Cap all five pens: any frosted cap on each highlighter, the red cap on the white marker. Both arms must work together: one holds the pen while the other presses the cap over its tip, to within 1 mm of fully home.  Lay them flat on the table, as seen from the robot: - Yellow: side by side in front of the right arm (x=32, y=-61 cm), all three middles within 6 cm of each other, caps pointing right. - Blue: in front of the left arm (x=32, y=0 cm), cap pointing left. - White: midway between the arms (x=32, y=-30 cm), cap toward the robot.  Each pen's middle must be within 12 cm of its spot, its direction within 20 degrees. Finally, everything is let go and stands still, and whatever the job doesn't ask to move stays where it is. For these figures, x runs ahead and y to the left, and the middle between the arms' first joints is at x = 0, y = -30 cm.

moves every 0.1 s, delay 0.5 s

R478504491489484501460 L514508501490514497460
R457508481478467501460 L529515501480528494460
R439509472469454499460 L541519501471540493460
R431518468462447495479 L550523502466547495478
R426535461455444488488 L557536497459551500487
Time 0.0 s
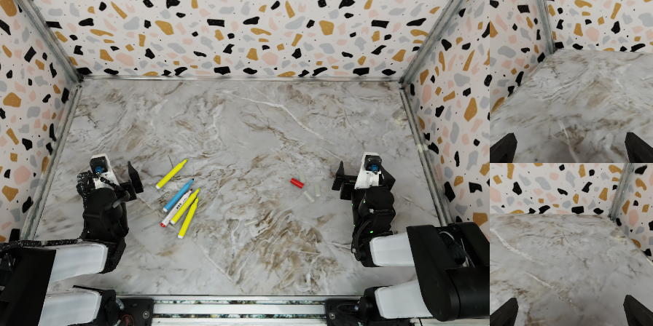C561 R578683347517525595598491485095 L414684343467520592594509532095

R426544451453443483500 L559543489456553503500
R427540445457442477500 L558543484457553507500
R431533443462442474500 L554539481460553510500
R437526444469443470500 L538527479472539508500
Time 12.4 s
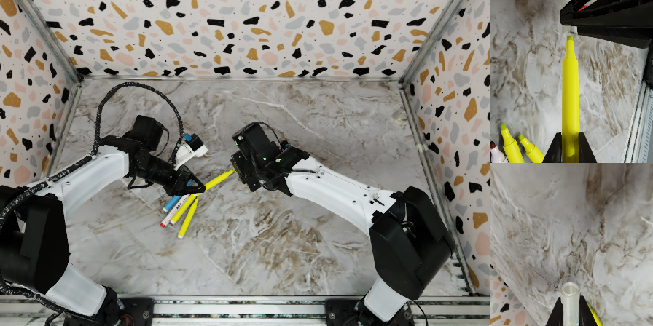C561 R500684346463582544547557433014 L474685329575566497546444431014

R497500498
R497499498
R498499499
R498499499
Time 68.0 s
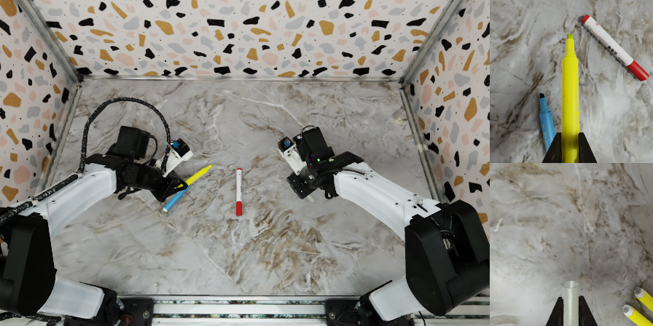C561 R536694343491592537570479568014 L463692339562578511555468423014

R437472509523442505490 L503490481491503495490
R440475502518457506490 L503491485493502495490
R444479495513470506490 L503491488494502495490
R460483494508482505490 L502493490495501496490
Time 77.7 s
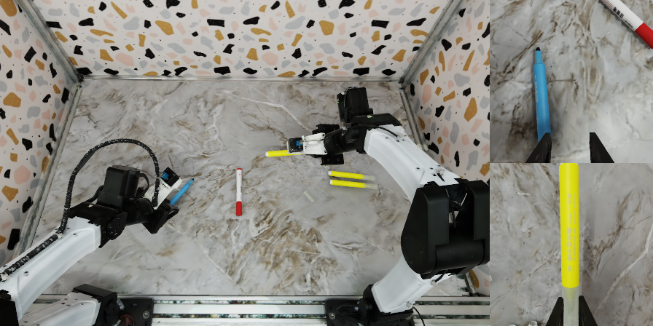C561 R546684357461588528492466594014 L453697321546579540573492432033

R556529467480501497490 L495501501501498503500
R551530469483500497490 L498500500
R538522469485499497490
R526515468487499497490
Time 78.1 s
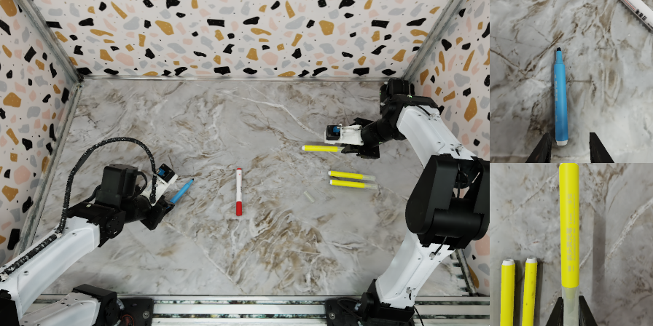C561 R575689363466592517506484598014 L449697325538580546578499438033

R516508468487499497490 L502499499
R513506469487500498490 L502500499
R513506469487500498490
R513506469487501498490
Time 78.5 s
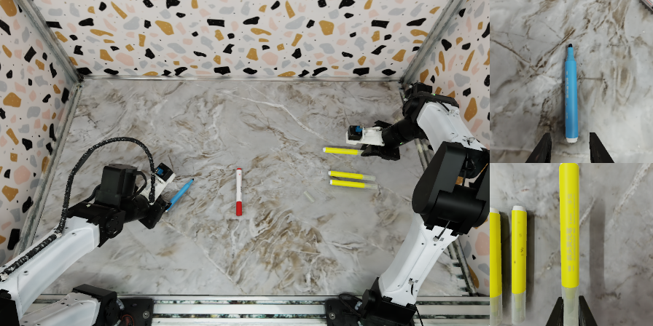C561 R588696363466593512508490599014 L447698325535581548580501440033

R511506471488501498490
R508505475490501499490
R502504480492500500490
R498503486494500501490
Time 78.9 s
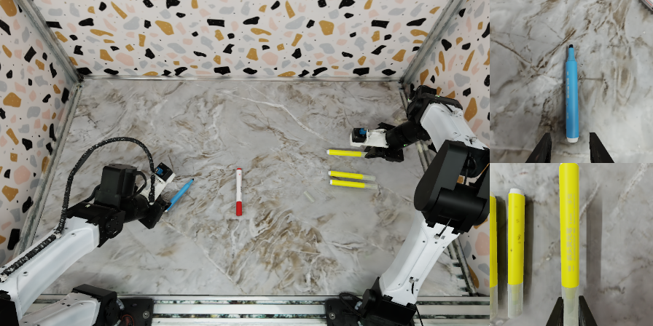C561 R589696363466594511506491599014 L447698325535581548580502440033

R497501492496500501490
R498500496
R498500499
hold
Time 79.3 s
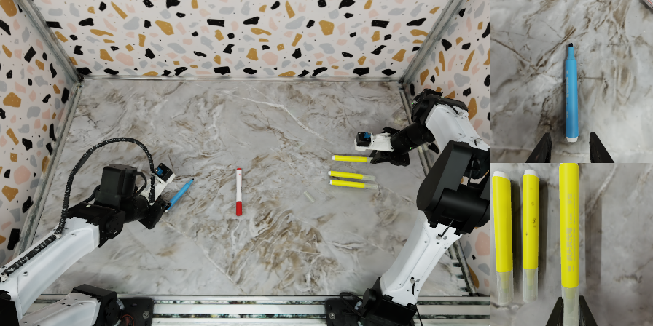C561 R592697358469595506507496600014 L447698325535581548580501440033

hold
hold
R499505501
R499509501
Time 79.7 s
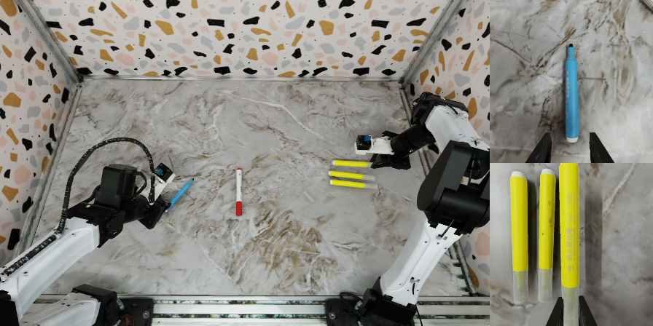C561 R592698355468595501506501600014 L447698325535581548580502440033

R499510502
R500510505
R500511506
R500512505
R500513504
R500513505
R500511505
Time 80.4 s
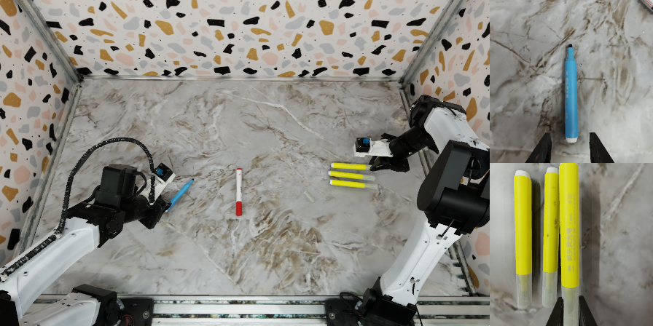C561 R591700355468595500506502600014 L448698325535581548580501440033

R501508505
R501506505
R500504505
R500504504
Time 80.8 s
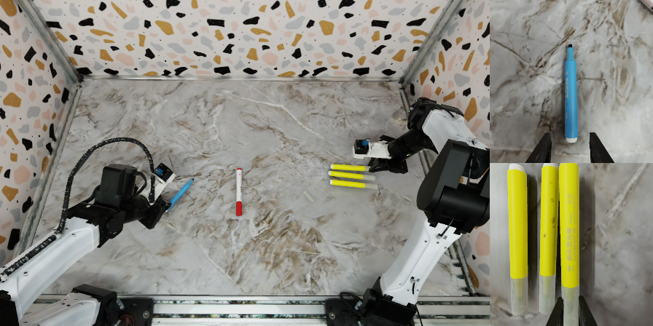C561 R591702354468595500506502600014 L448698325535581548580501440033

R500504504
R500504504
R500504504
R500502503
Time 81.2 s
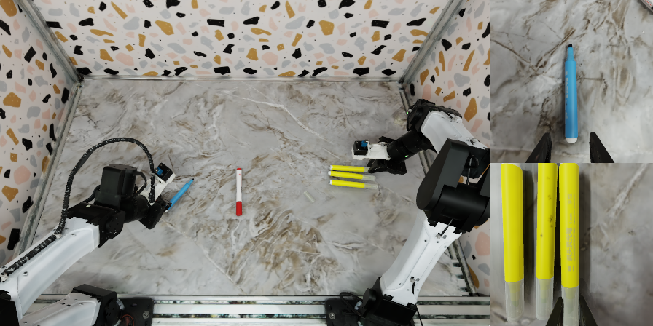C561 R591703355468595500506502600014 L448698325535581548580501440033

R500500502
hold
hold
hold
